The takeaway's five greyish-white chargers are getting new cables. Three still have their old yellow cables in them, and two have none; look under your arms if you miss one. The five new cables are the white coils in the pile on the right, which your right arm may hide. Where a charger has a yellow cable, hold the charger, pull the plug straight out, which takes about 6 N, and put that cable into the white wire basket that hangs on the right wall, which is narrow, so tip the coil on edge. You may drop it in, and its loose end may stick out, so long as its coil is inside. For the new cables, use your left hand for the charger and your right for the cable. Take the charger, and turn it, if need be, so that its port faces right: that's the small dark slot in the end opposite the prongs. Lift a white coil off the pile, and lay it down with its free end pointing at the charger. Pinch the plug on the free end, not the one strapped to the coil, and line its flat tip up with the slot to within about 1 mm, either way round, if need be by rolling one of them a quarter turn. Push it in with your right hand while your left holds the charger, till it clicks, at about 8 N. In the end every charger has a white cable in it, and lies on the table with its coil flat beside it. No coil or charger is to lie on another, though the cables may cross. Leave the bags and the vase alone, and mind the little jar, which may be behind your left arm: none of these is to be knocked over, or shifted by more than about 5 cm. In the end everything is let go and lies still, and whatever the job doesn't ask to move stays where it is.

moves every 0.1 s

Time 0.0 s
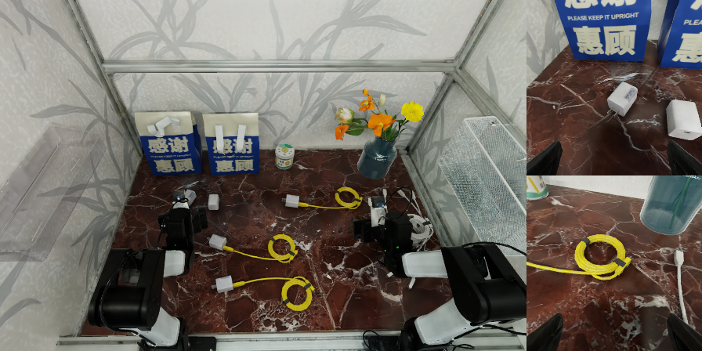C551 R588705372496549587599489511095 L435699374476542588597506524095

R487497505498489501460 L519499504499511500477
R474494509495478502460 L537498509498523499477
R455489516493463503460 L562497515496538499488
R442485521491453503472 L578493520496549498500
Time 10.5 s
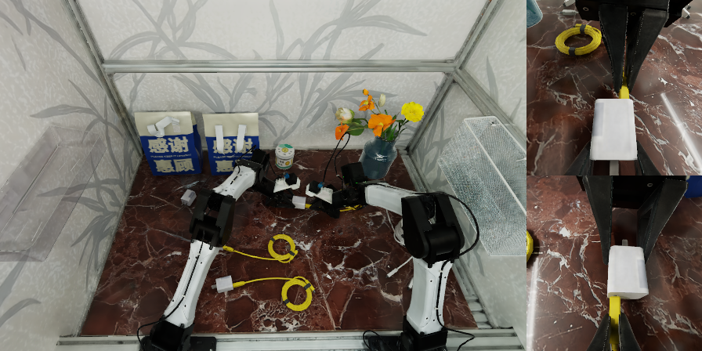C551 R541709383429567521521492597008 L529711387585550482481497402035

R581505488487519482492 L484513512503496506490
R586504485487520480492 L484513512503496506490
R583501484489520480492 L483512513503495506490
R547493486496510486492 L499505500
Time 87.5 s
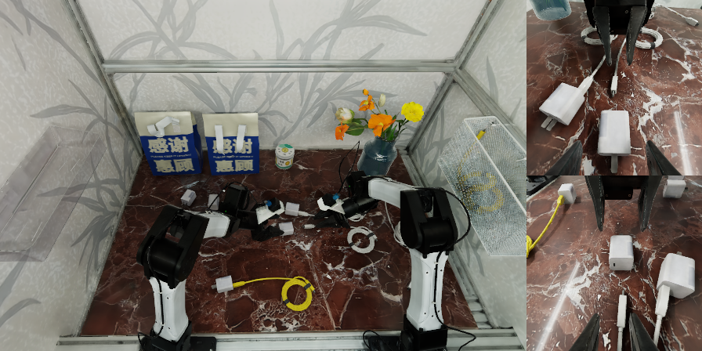C551 R543707366415551486484501599028 L515705361587547515518498402057

R495508502500505499500 L504512501501501500515
R490516505500510498500 L508524501501502499515
R489521504500510498500 L508528501501502500508
R491516508503508499500 L505533500
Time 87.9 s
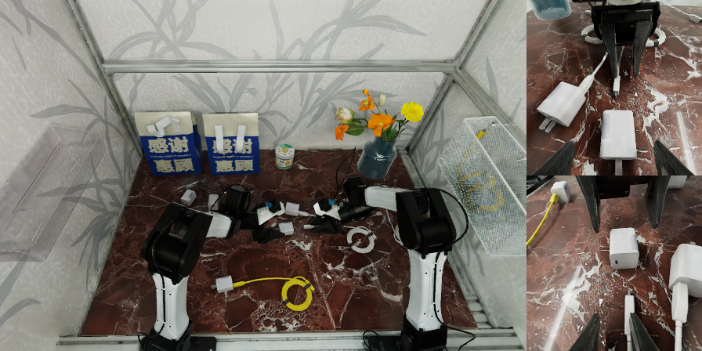C551 R540712364414549488489505599028 L516709362587546515517499401072

R496509513506505498500 L504523499
R500512509505504497500 L502515499
R502512505503502496500 L502513498
R502510502502502496500 L501513498
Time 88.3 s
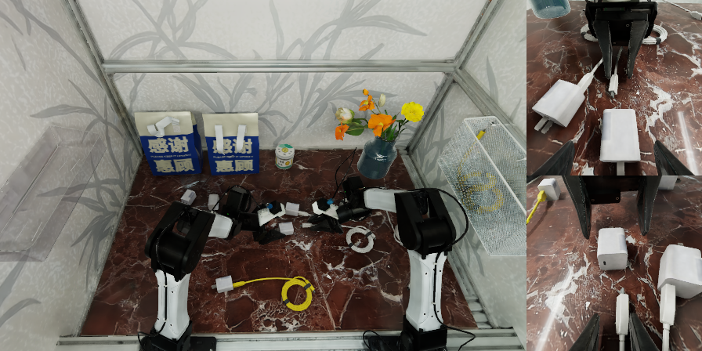C551 R539713367413549492492501600028 L517710363588546515517500401072

R502508501501502496500 L501514497
R502508501501502497500 L501515496
R502507500500501497500 L501513497
R502506500500501497500 L500509497
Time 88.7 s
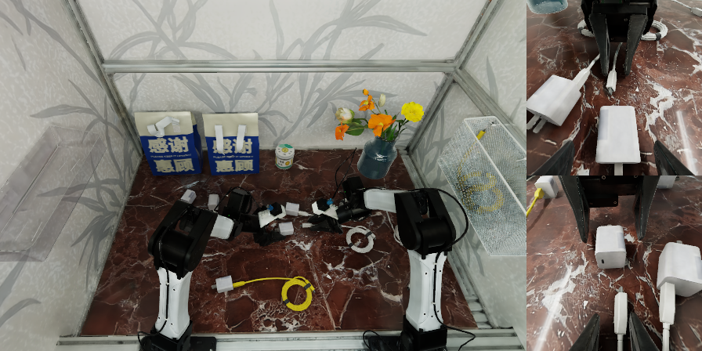C551 R540714367414550493492500600028 L517713362587546514516499401072

R502505500500501497500 L499504499
R501505499 L499502499
R501503500 L499502499
L499502499
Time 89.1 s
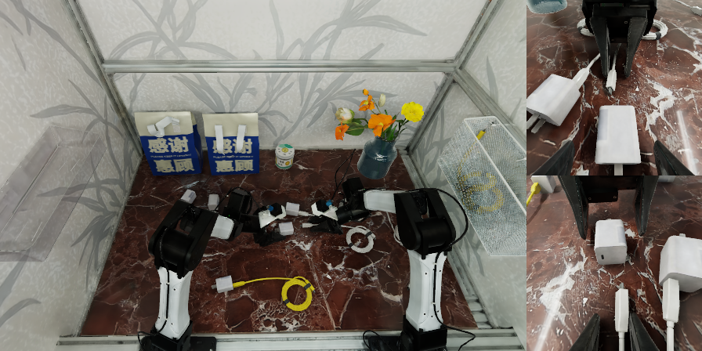C551 R540715367415552494493501600028 L517713362587546514516500401072

L499502499
L499502499
L499502499
L499502499
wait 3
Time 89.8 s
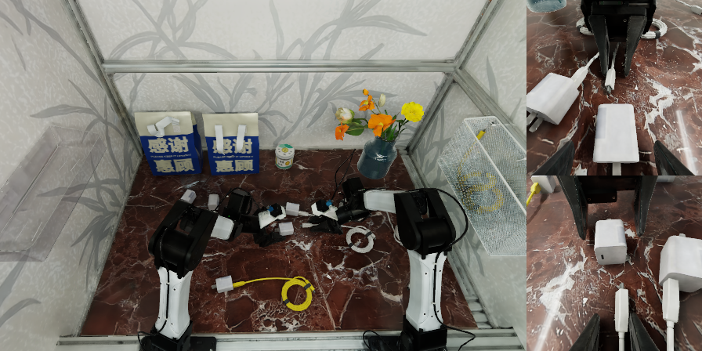C551 R540715367415552494493501600028 L517713362587547514516499401072

L500501500499500500460
L500501500499500500460
L500501500500500500460
L500500500500500500465
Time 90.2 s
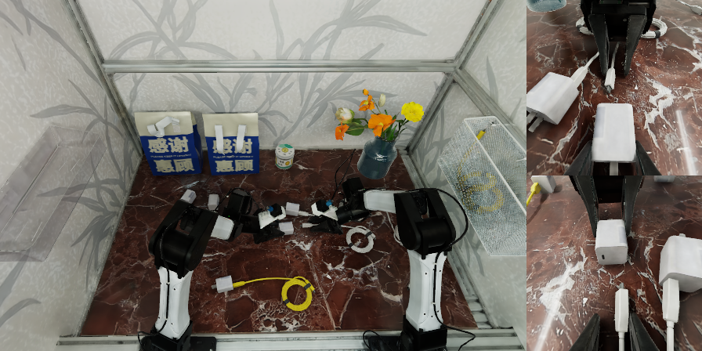C551 R540715367415552494493501600028 L517713362587547514516499401035

L500500500500500500466
L500500500500500500466
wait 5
R506489500
R512479500
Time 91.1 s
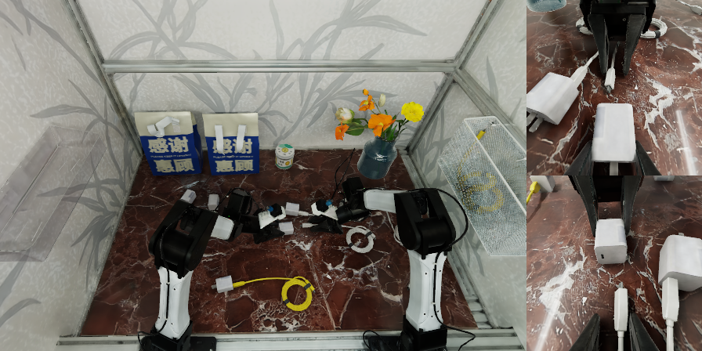C551 R540715367415553493493502600028 L517713362587547514516499401035

R515473500
R515467501
R510470501503499503500
R505475500504499503500
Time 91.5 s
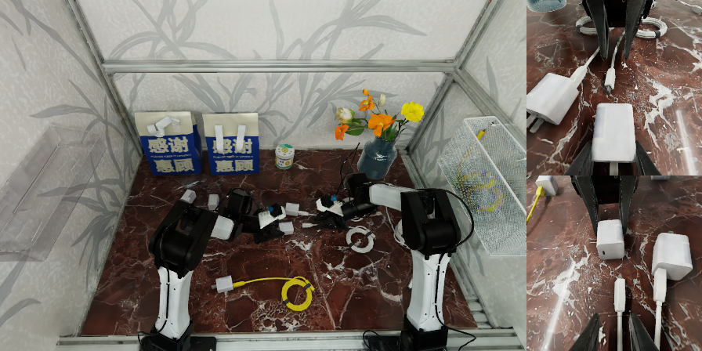C551 R544711367416554493494504600028 L517713362587547514516499401035

R501481498503498503500
R500484499503499504500
R500484500504499504500
R499485501504499504500
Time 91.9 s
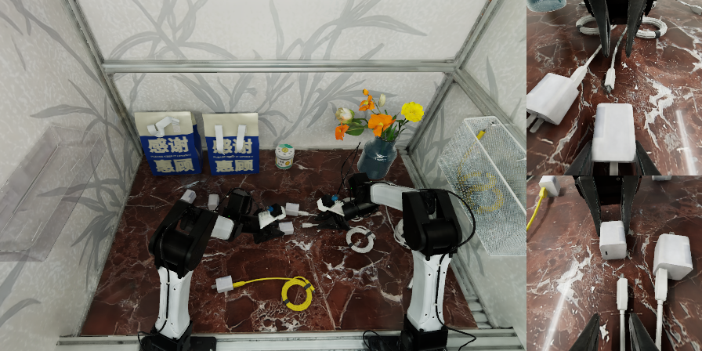C551 R545710367416554493494504600028 L517713362587547514516499401035

R499486500504499504500
R498489500503499504500
R498493499501500503500
R499497499
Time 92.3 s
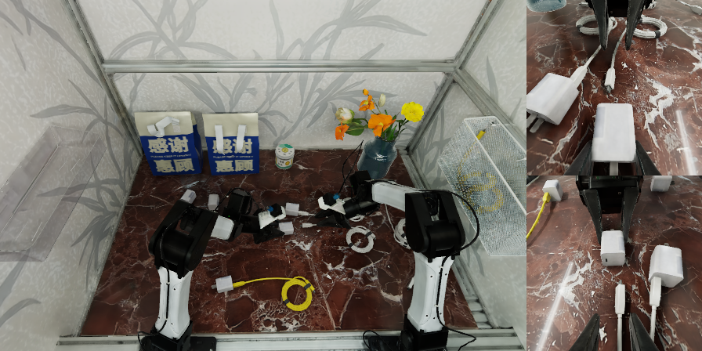C551 R544707367415553494493500600028 L517713362587547514516499401035

hold
hold
R500502499
R500502499
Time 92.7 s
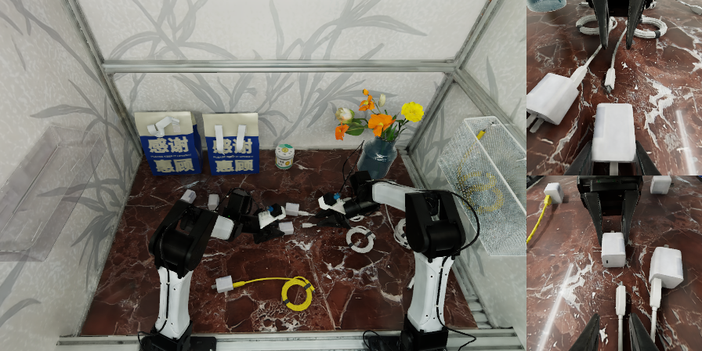C551 R544707367415552493493501600028 L517713362587547514516499401035

hold
hold
hold
hold
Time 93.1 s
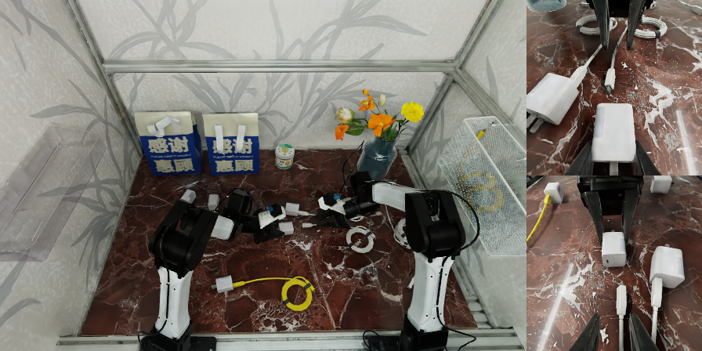C551 R544707367415552494493501600028 L517713362587547514516499401035

hold
hold
hold
R491506502 L500498507500502500490
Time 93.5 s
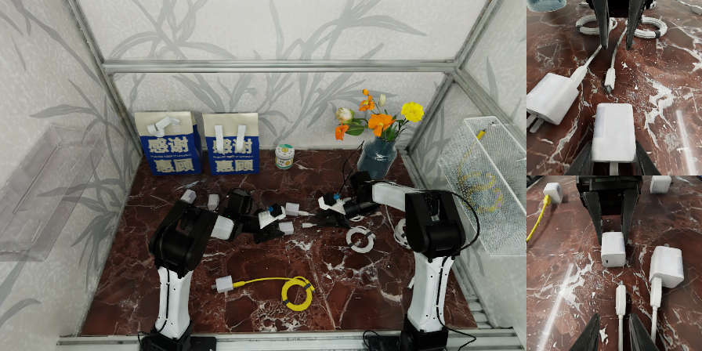C551 R544707367415552494493501600028 L517713362587547514516499401035

R482512504500501500500 L500495515500505500490
R482519504 L502499518500506500490
R482525503 L500503518499506500490
R489525503 L498503508499505499490
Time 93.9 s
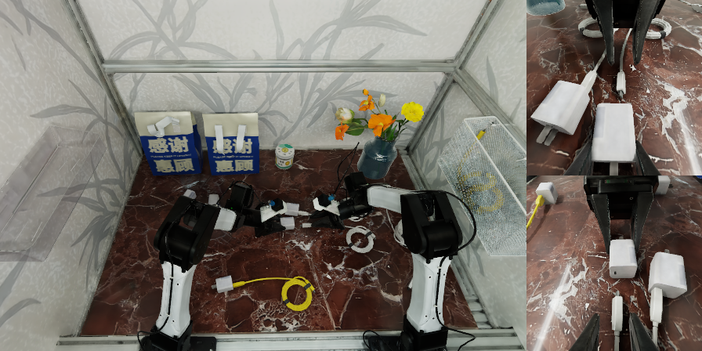C551 R540709368414551496494499600028 L518713367588546510511500401035

R495527503 L497503502498503500490
R498525500497501499500 L496503499
R498521499497501498500 L497503499
R498517498497500498500 L497503499
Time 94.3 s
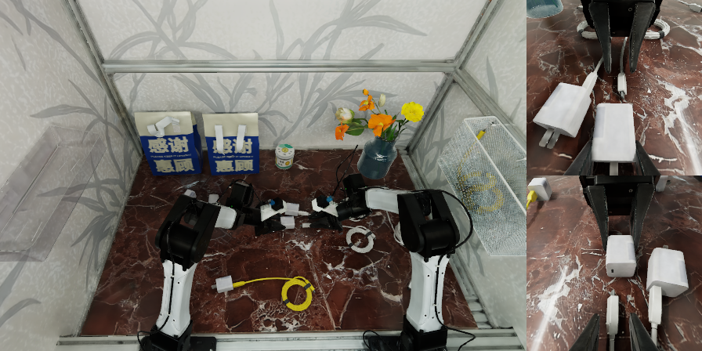C551 R539711369414551497496498600028 L518713368588546509509501400035

R498516498 L497503499
R498516498498500498500 L497503499
R498516498498500498500 L497503499
R499514497498500498500 L498503500
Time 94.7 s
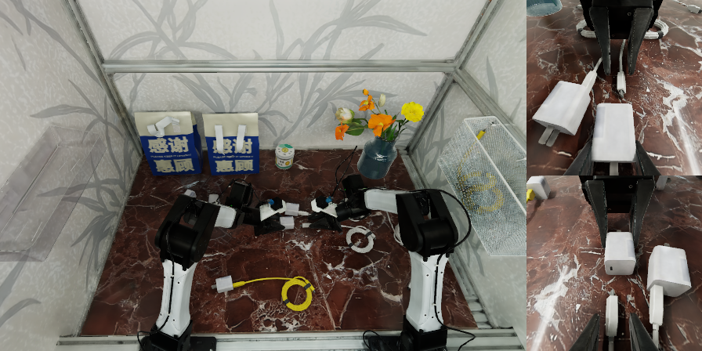C551 R539713369414551497496499600028 L518713368588546507509499400035

R500511498 L499503500
R501506499 L499503500
R501503500 L499502500
L499502500
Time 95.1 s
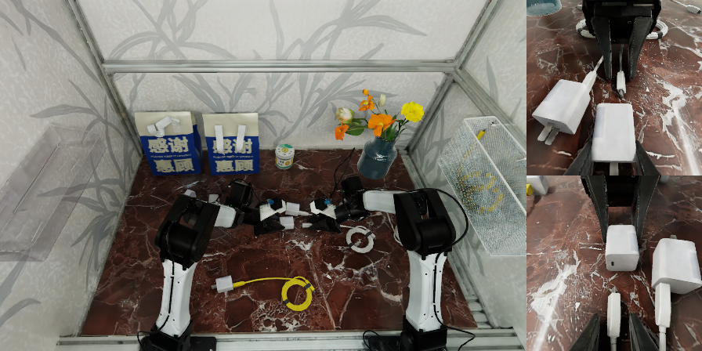C551 R539715368415552496496500600028 L518713368589546507508499400035

L499502500
L499502500
L499502500
L499502500
L499502500
L499502500
R500500500499499500472 L499502500
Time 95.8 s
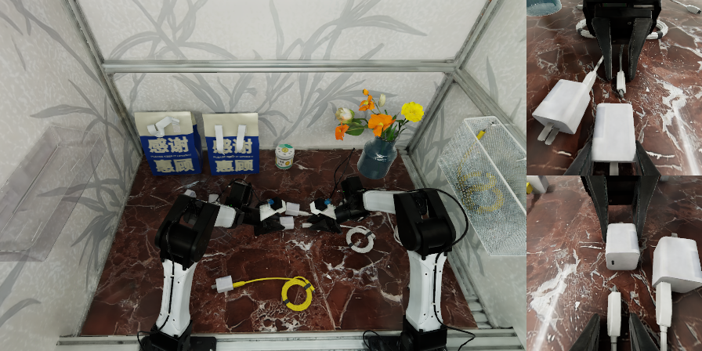C551 R539715368415552496496500600019 L518713368589546507508499400035

R500499500500500500472 L499502500
R500499500500500500489 L499502500
R500499500500500500489
R500499500500500500489
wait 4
R500494498504500501490 L500498497498500500490
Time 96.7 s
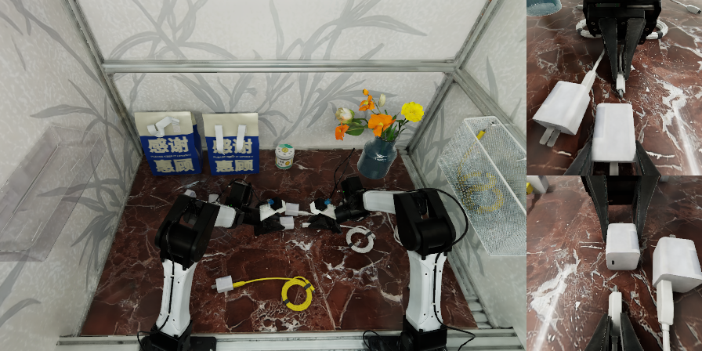C551 R539715368415552496496500600011 L518713368589546507508499400035

R500490495508500502490 L500496494495500500490
R500489491515500503490 L501496491492500499490
R501489489521500504490 L501496488489500499490
R500488496521501503490 L501498488489500500490
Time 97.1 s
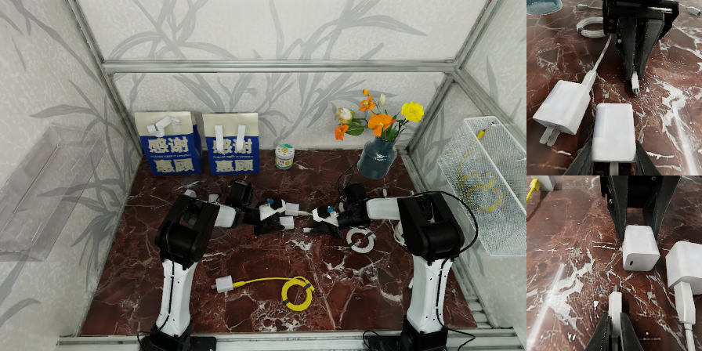C551 R540715363413550501496491600011 L518713368589546507509497400035

R499488503519501503490 L501500487489500500490
R498489509514501502490 L501501487490501500490
R498489509511501501490 L501500487491501500490
R499490508508501501490 L501500488492501500490
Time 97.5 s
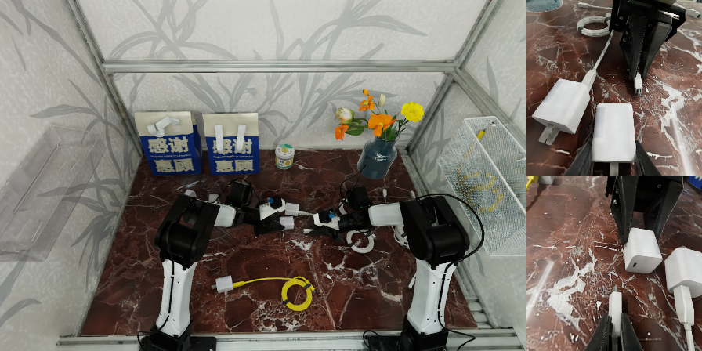C551 R539715363413549505496482598011 L518713367588546506510495401035

R499490506506500501490 L501501488492501500490
R500490505505500501490 L501500488492501500490
R500490505505500500490 L501500488492501500490
R500490504505500500490 L501501488493501500490
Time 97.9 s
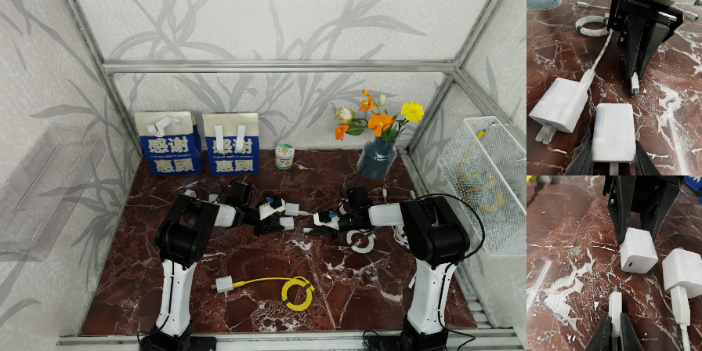C551 R539714363413549507496480598011 L518713367589546505510492401035

R500491504504500501490 L501501490495501500490
R499495502 L500501493497501500490
L500501496
L500501497
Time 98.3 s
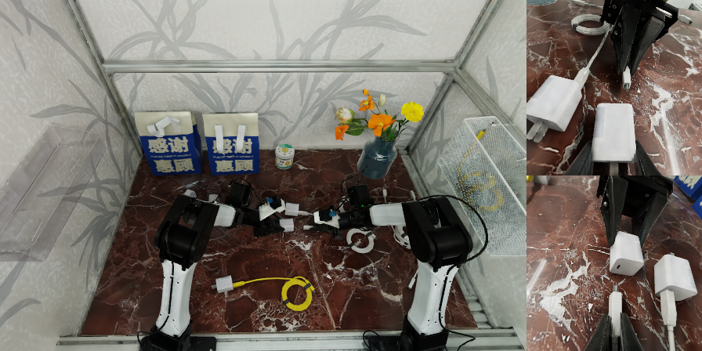C551 R539712364413548508497477597011 L517713365589546503509488401035

hold
hold
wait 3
R503498495498499500490
R506495492497497499490
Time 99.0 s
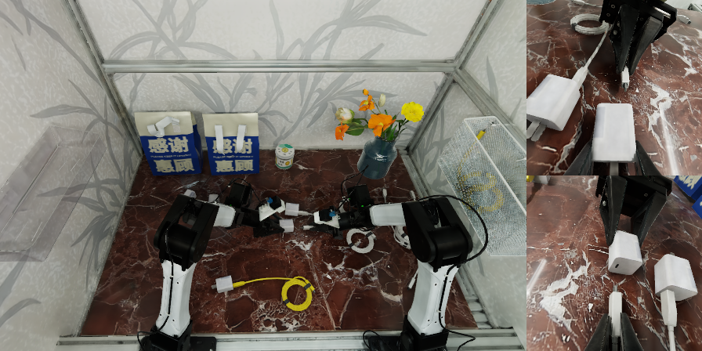C551 R539713364413548508496478597011 L517713364589546502509487401035

R507493490496496499490
R507490491496496499490
R501489498500497500490
R497492504502499501490
